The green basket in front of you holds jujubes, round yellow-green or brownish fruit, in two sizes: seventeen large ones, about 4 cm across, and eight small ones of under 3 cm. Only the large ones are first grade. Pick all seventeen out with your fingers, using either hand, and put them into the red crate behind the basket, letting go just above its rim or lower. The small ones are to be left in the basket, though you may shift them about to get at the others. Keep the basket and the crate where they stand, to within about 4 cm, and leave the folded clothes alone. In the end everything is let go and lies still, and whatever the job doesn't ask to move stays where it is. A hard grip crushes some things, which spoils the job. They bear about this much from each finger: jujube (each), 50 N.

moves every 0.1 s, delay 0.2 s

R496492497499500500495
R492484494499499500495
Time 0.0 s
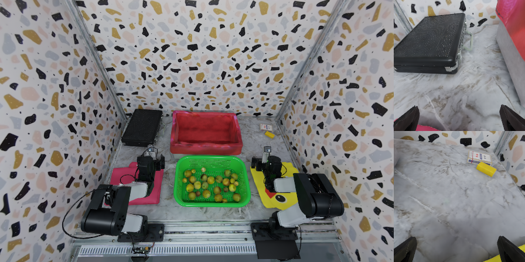C550 R601707376515546588598485491094 L440699373488540591599512507095

R486471489494494497493
R483462485489491495493
R481461482483487493493
R478469478477484492493
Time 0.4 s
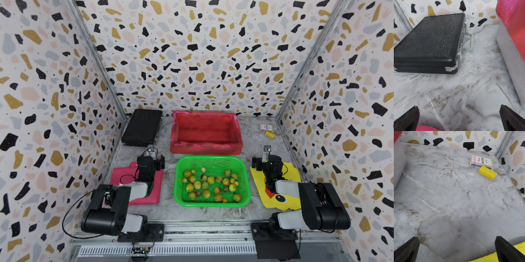C550 R598700375513545588599484494087 L440699373488540591599512507095

R476485472471482491493
R473494467468481491493
R470497465469481491493
R468495465471481491493
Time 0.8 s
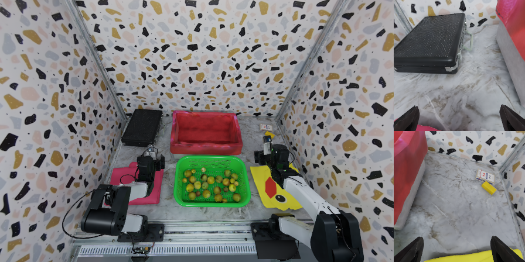C550 R592683373504554584597477510077 L440699373488540591599512507095

R466497466472481491493
R467500467473481490493
R466506467473482490493
R467508467473482490500
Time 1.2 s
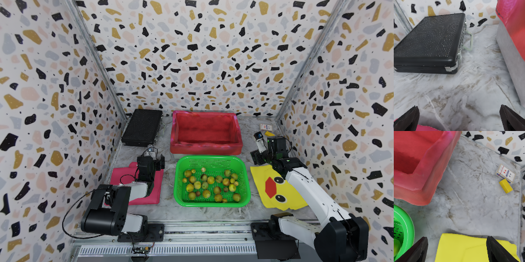C550 R579677366494574567589474537065 L440699373488540591599512507095

R467508469474483490500
R468508471476483490500
R468510471476483490500
R468511471477483489500
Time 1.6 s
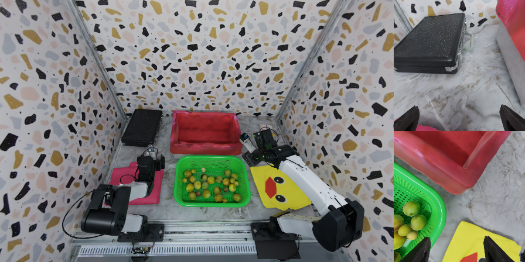C550 R568678361490586550579477557061 L440699373488540591599512507095

R467511472477483490500
R466511472477483490500
R468511473478484491500
R471510473480486491500
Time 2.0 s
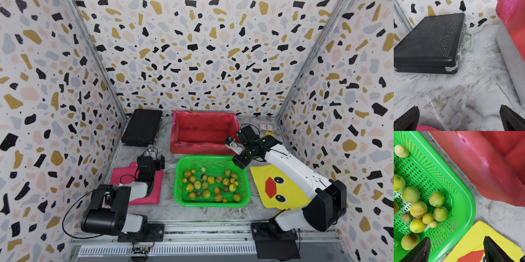C550 R555681356491595530565483574061 L440699373488540591599512507095

R482506476484490493500
R486504478486492494500
R488503480488493495500
R489503482489494495500
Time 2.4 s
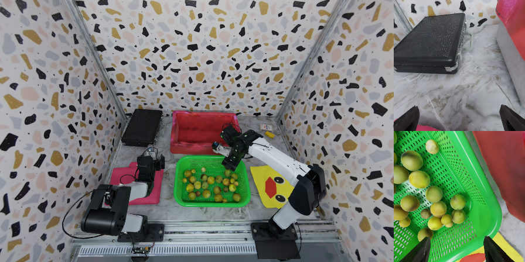C550 R544684352494599513552492585061 L440699373488540591599512507095

R490503483490494495500
R493502484490495495500
R494501485491496496500
R495502486492496496500
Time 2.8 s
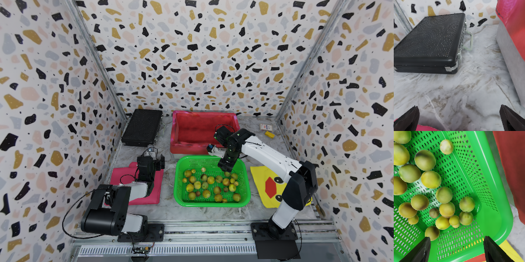C550 R539685350496600507548495588061 L440699373488540591599512507095

R496502486493497496500
R496502486494498497500
R495501487494498497500
R496501487495499497500
